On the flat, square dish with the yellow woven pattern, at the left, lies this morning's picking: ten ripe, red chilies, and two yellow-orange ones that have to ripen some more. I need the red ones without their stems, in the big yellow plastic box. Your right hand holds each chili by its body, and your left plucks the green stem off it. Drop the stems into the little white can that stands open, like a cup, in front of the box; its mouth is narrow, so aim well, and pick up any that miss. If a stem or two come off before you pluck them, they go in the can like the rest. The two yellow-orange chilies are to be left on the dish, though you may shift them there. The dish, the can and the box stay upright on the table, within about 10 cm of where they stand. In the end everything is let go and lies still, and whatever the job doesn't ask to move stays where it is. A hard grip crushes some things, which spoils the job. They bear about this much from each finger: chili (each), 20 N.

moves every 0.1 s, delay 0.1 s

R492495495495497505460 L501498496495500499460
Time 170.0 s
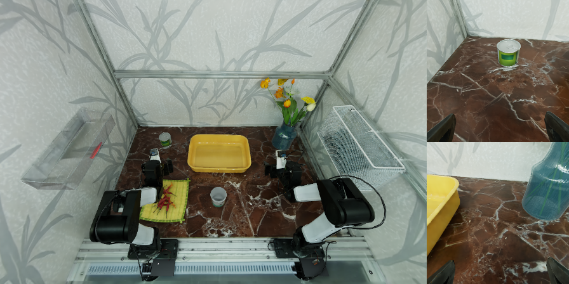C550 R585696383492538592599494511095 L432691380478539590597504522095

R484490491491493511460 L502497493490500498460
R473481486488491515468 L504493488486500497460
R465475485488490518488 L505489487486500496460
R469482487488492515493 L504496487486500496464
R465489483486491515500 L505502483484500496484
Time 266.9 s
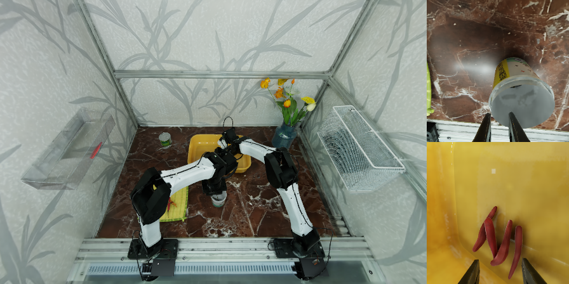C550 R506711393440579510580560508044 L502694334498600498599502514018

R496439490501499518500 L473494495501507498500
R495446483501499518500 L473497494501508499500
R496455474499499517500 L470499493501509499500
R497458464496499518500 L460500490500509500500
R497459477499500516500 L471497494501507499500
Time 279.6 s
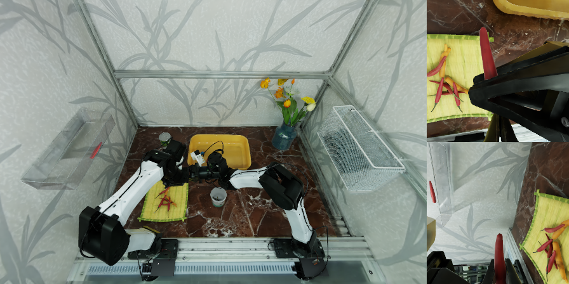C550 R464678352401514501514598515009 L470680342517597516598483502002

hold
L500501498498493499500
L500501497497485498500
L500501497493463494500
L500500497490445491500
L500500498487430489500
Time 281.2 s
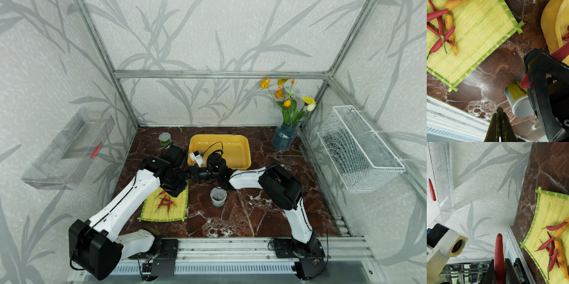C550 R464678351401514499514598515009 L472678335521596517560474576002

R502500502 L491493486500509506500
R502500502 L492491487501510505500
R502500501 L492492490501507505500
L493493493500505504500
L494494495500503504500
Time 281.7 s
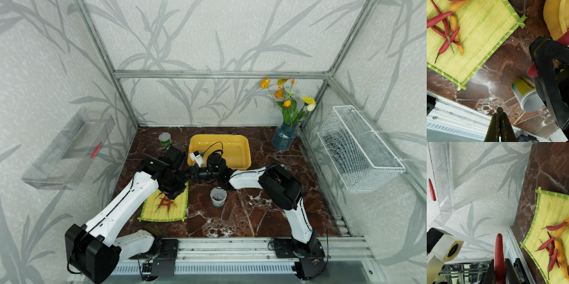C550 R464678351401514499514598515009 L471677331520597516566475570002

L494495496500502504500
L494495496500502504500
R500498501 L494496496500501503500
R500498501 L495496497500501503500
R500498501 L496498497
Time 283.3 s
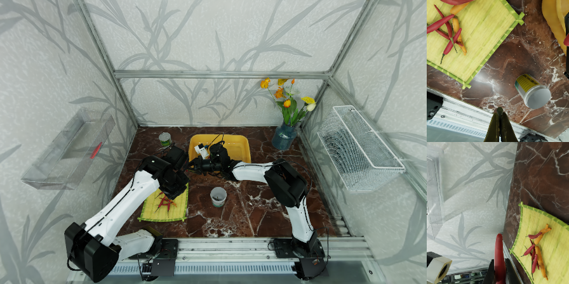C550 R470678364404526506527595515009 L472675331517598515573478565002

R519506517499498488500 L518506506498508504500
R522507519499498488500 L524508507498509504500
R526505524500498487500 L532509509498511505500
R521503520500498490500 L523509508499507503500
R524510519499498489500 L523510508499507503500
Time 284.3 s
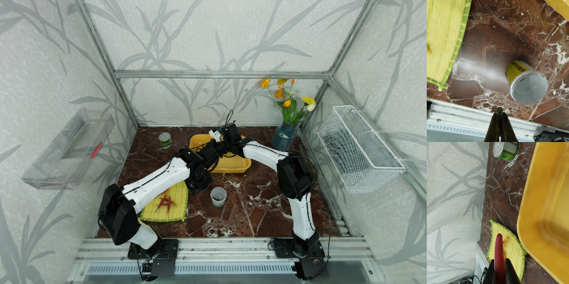C550 R489678385414549513551585517009 L492680334510599506588488546002

R528539520496500485500 L530520507499511504500
R521533514496499488500 L522518505499508504500
R524536514497500488500 L520518504499508504500
R523540513497500487500 L520517504499509504500
R525546515497501485500 L524521504499511504500
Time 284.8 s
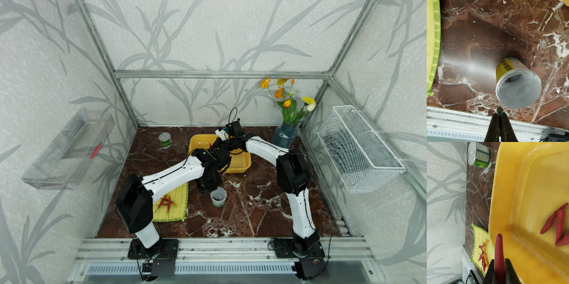C550 R499686392421560514562577515009 L502685335506600503593493535002

R518540510497500488500 L517518503499508504500
R516541507497501488500 L512516503499508504500
R512539504497500489500 L509512503499508503500
R510539504497501489500 L509512503498508504500
R509539504497501490500 L507513501498508504500
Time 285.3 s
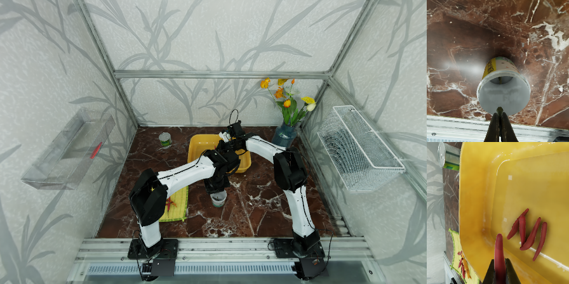C550 R505696396430570516572568514009 L509690336504600502597496524002

R507533502497501491500 L504512500498506504500
R505529501497500491500 L500510499498504504500
R504526500497500492500 L499508499498502503500
R503525500497501492500 L498507499498501503500
R503525498497501492500 L497507499498501503500
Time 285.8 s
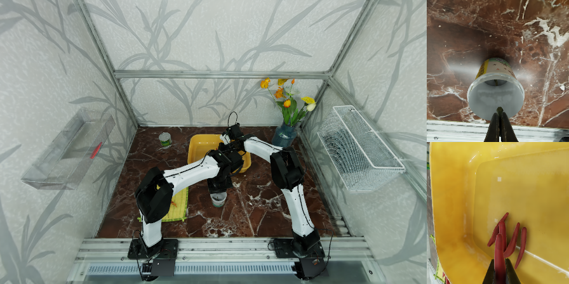C550 R508703397437576518578562513009 L511691336502600501598497518002

R501525498496501492500 L497507499498500503500
R500525496496500492500 L497507498498500503500
R498524495496500493500 L497506498498500503500
R498521493496499494517 L497504499499500502516
R498518494496499496517 L498502499500500501516
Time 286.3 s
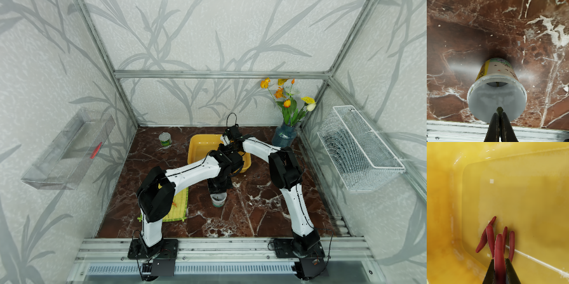C550 R509707398443580520582556511012 L511693336501600500599499517005

R497517494496499497511 L498501500500500501510
R497516495496499497500 L499501499
R497516495496498498500 L499501499
R497516494495498498500
R497514494496498498500
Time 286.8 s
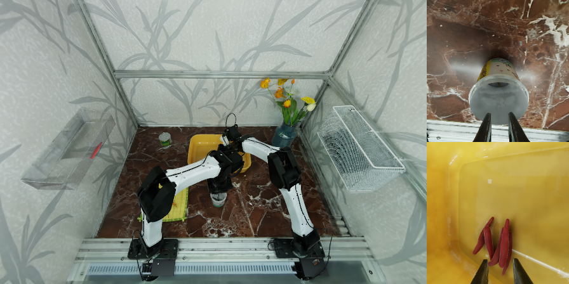C550 R509708398444581519583554511026 L510693336500600500599500517017

R498509494497499499500
R498502497
R499498500
R500498500
R500497501
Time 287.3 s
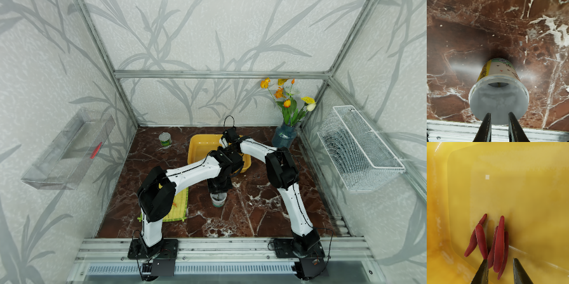C550 R508712397446582516584553510026 L510693336500600500599500517017

R500498500
R500498500
R500498501
R500498501
R500498501
R500498501
hold
R501485499498500507518 L486499498500505500500
R502471496497499514518 L473499495500511500500
R502459489496498518510 L461497493500514499500
R502448483497499519500 L459490497502514496500
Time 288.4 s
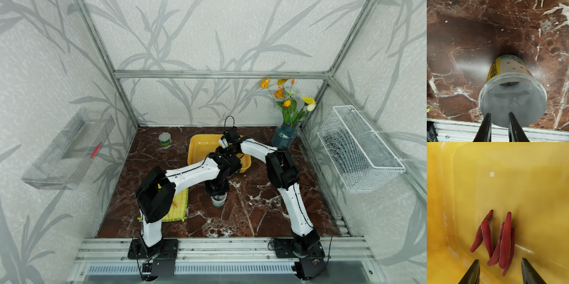C550 R508710395440579512580559510043 L505696333496600497599505511017

R498440481498499519500 L460488500504514494500
R495452486500499514500 L476491502503511495500
R493459481499498514500 L475494500503512496500
R493468473497499514500 L472496500503512496500
R494468463495498515500 L461497496502513497500
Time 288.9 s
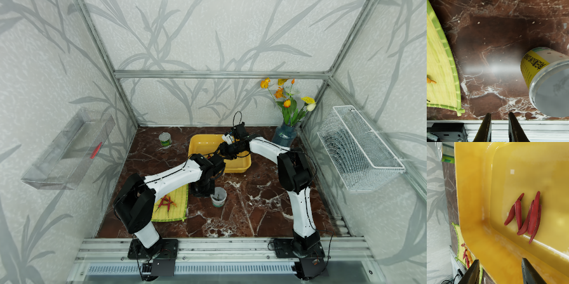C550 R508695390427567510568573508043 L490694331497600497600503498017

R493469474498499513500 L473494500503510496500
R488466474500498514500 L474495500503512496500
R486468469500498516500 L470498498502513497500
R487471459498498517500 L460500496502513497500
R488474470499499513500 L473497498503511497500
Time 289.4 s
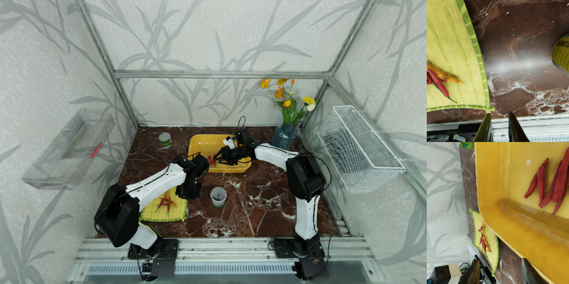C550 R507688377418557506557582504043 L476694329497600497599502487017

R487472472501499514500 L474498497503512497500
R486472471501499516500 L470501497502514497500
R487476460499499517500 L461504494501514498500
R488477471500499514500 L473501497502512497500
R488476474501499515500 L474502496502514497500
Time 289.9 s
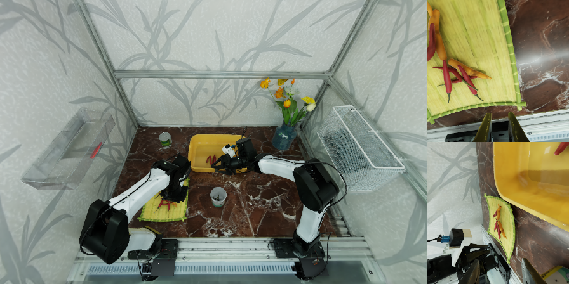C550 R504684363410544502545590500043 L461695327498600498597501477017

R489476475501500517500 L470505496502515497500
R489480466500499518500 L462508494502515498500
R490480475501499514500 L475504497503513497500
R491477483502499515500 L480505500504515497500
R493476489503500516500 L481506501504514497500
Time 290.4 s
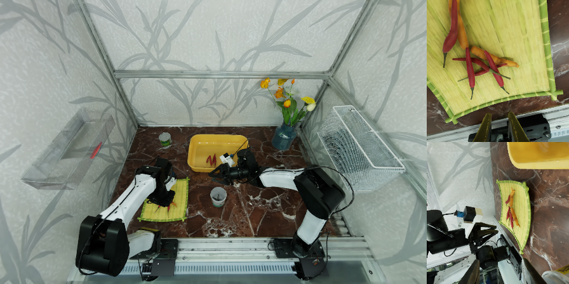C550 R500683351405531500531595497043 L449697324498600496594500466017

R496481487502500515500 L479508501504513498500
R495483486501499514500 L482507502504512498500
R495484489501499512500 L487505505505511498500
R497488493502500509500 L489505505505510498500
R498494496501500505500 L491504506505510498500
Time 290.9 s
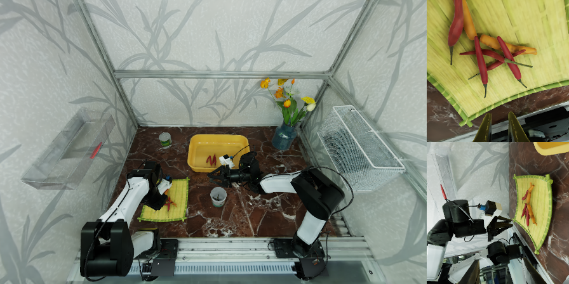C550 R499678348401517500517598497043 L441701322499600495590499456017

R499499497 L493504505505509498500
R499502498 L494503506505509498500
R499503498 L494504505505508498500
R499504497 L493504505505508499500
R500504497 L495503505505506499500
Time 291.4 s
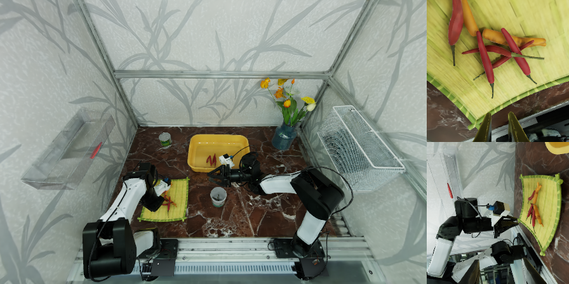C550 R498676347401514500514599498043 L437702322499600495585498448017

R500504498 L498501506505504499500
R500502500 L499500507505503499500
L500500507505501498500
L500500506505501498500
L501500506505500498500
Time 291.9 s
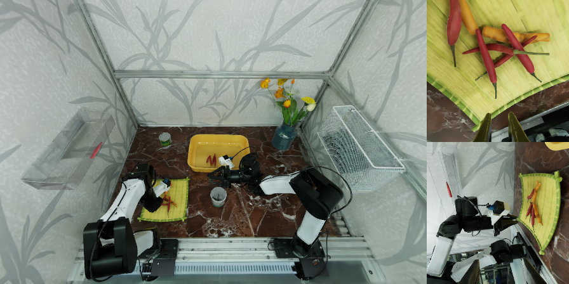C550 R498677346401514500514599498043 L436703322499600496583499444017

L501499505504500499500
L501499504503500499500
L502500502
L502500501
L502500500
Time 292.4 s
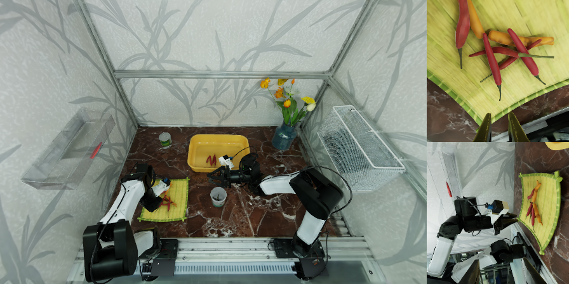C550 R498677346401514500514599498043 L436703323498600500583501444017

hold
hold
hold
hold
hold
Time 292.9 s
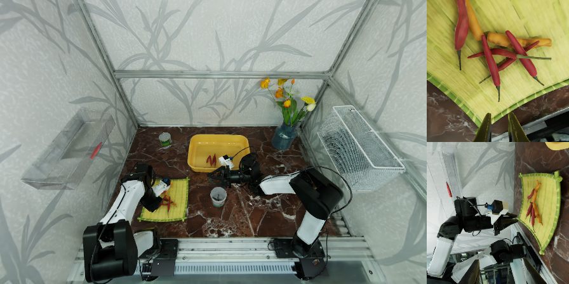C550 R498677346401514500514599498043 L436703323500600500583500444017

L500507499
L499515498
L499520498
L499520501
L499517504
L499514505
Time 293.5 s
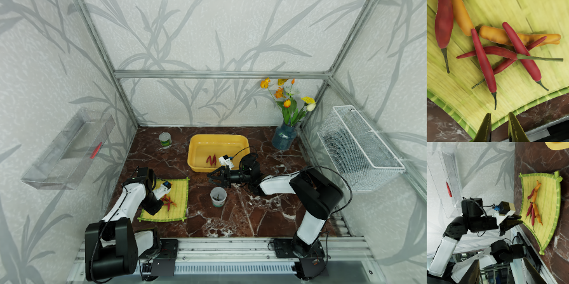C550 R498677346401514500514599498043 L436709322500600499583499444017

L499511505
L499510504
L499510503
L499511502
L499510502
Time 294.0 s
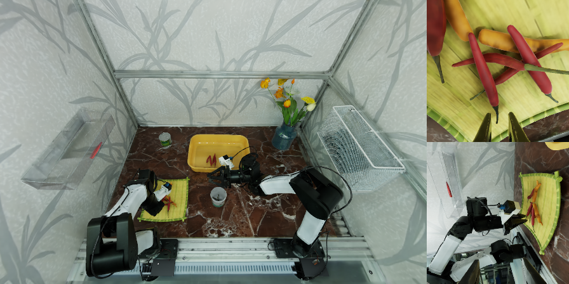C550 R498677346401514500514599498043 L436713322500600500583500444017

L499507502
L499504502
L499503501
L499502500
L500502499
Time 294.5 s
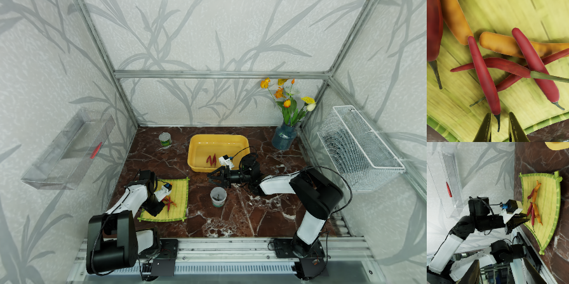C550 R498677346401514500514599498043 L436715323500600501583501444017

hold
hold
hold
hold
hold
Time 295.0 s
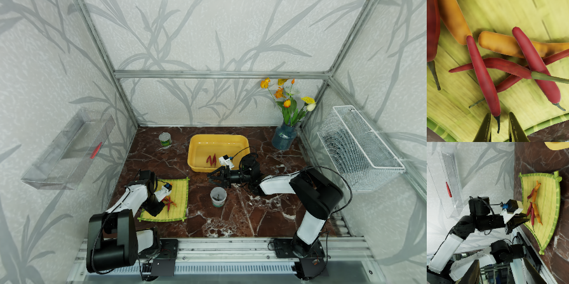C550 R498677346401514500514599498043 L436715323500600500583500444017

hold
L500500500500501500495
L499500500500501500495
L499500500500500500495
L500500500500500500495
L500500500500500500495
L500500500500500500495
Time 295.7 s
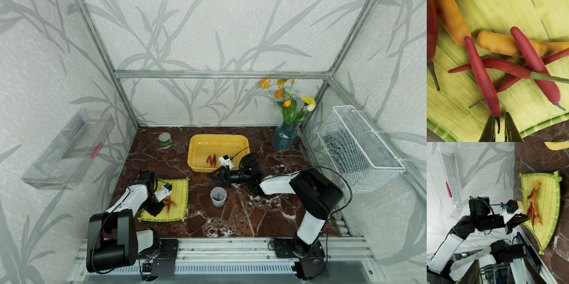C550 R498677346401514500514599498043 L436715323500600500582500443008

L500500500500500500495
hold
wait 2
L500495500500500500508
L500490500
L500474500
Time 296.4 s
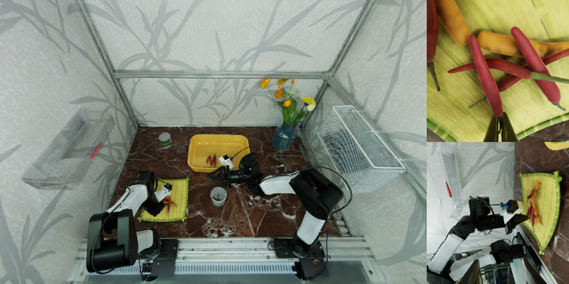C550 R498677346401514500514599498043 L436715323500600500582500443003

L500459501
L510444508500493499500
L520438509496486497500
L535442510493479494500
L543449510491475493500
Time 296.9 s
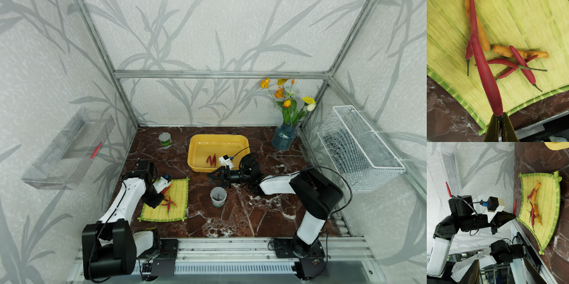C550 R498677346401514500514599498043 L439698328500600503585502447004

L544462507490474493500
L542470507490474494500
L538475508492475495500
L526482505494481497500
L524485506496482497500
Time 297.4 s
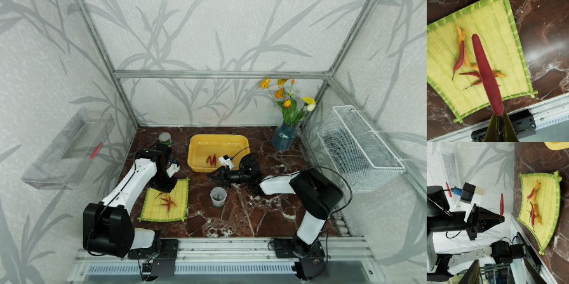C550 R498677346401514500514599498043 L455686335508600496594492467004

L522487506496483497500
L524487509497485497500
L523487510497487497500
L518489507498488497500
L515490505498489498500
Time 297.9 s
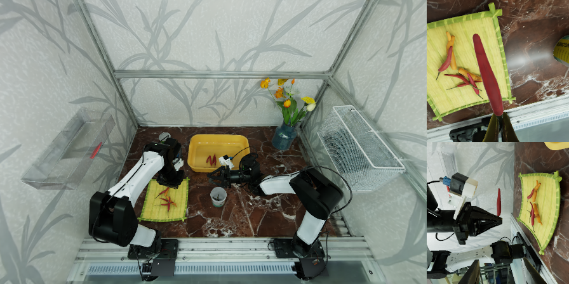C550 R498677346401514500514599498043 L463683338511599494598488483004

L512491504498489498500
L512491505498490498500
L511492505498490498500
L511492504498491498500
L511492504498491498500
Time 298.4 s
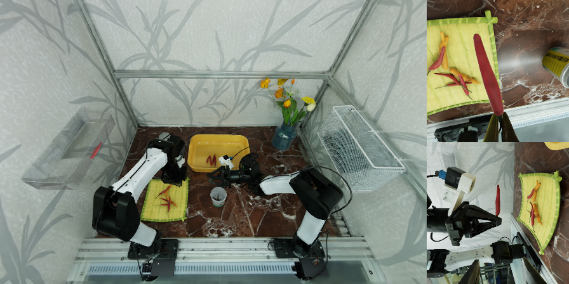C550 R498677346401514500514599498043 L467682340514599493599485494004

L510492503499493498500
L507493502499495498500
L505493500499497499500
L504493501
L503493501
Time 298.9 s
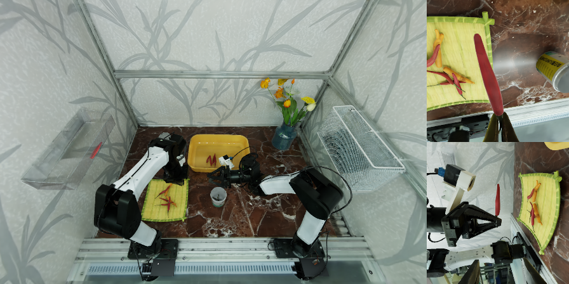C550 R498677346401514500514599498043 L469681341516598493599484500004

L503494500
L503494500
L502495500
L501497500
hold
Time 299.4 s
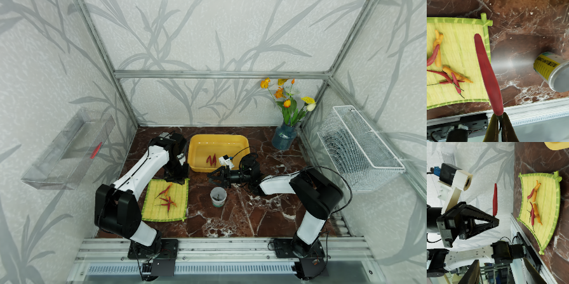C550 R498677346401514500514599498043 L470680341517598493599483501004

hold
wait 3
R490500504
R480500507499500500500
R466500510498500500500
R457498513
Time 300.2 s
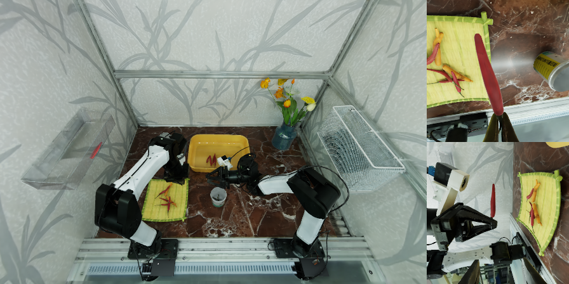C550 R495678347401515499515599497043 L470679341517598492599483501004

R463496513498502501500
R463498512497503501500
R462500512496503500500
R465500511496503500500
R463501509496502500500
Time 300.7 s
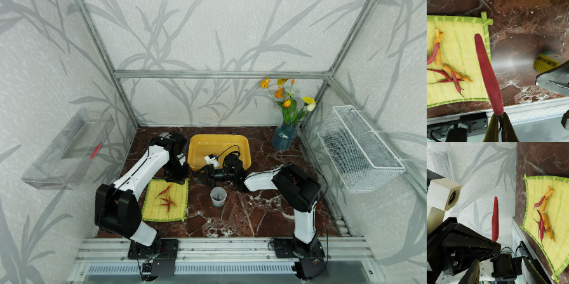C550 R479679349401514498514599496043 L470679341517598492599483501004

R461502508496503500500
R470501508497502501500
R475501506496502500500
R479500506496502500500
R482496505497502501500
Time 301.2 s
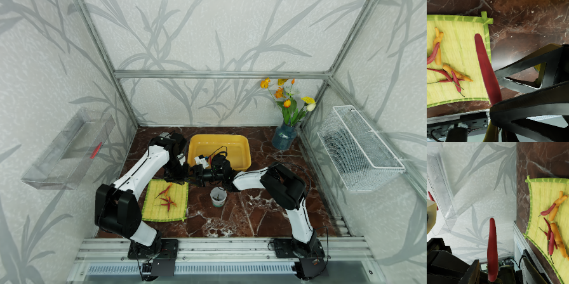C550 R468681350401515499515599493043 L470679341516598492599484501004

R487496503
R493496501
R494494500
R494494500499499502464
R494494500499499502464
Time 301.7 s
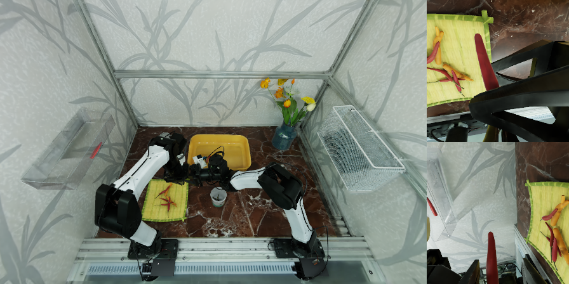C550 R465681351401516501516598491035 L470679341516598492599484501004

R495496501499499501482
R498500501
hold
hold
L502500498499492499500
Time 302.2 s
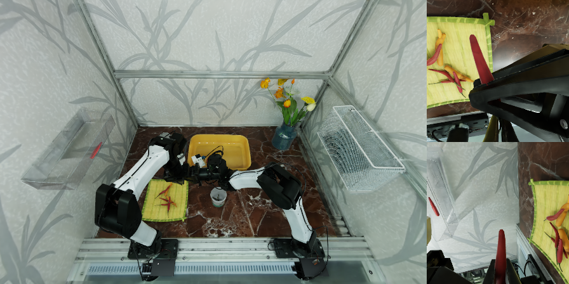C550 R464680351401515500515598491009 L469680341515599493599485501004

L502500496497484500500
L502500496494462501500
L502500496491443503500
L502500496488429504500
L501500496487422504500
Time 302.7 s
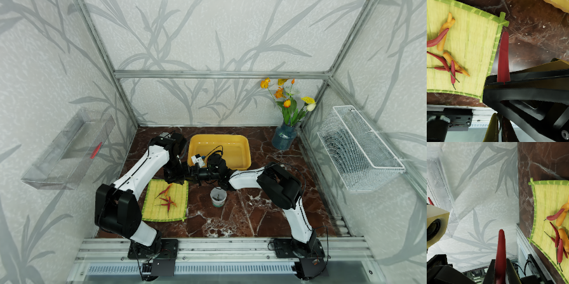C550 R464680351401515500515598490009 L470680342516599493592488536004

L501500489490442503500
L500500482494463502500
L497499477497484502500
L494499475498495502500
L493499478498501503500
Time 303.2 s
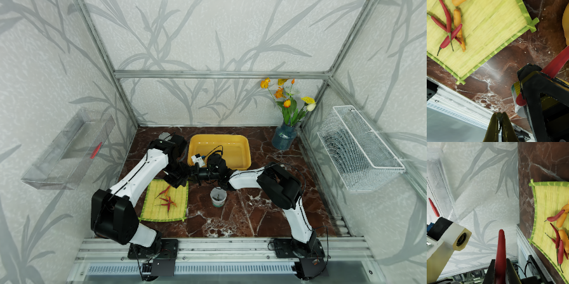C550 R464680352401515500515598491009 L472678338519598495561492579004

L492499480498505503500
L491498482498507503500
L490497482498509504500
L490497482498510504500
L490496482498511504500
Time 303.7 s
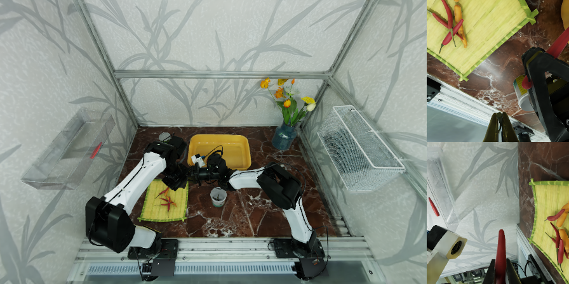C550 R464680352401515500515598491009 L472676335520598496565490575004

L490495485498509503500
L490496487498506503500
L491497489499504503500
L492497491499502503500
L492498492499501503500
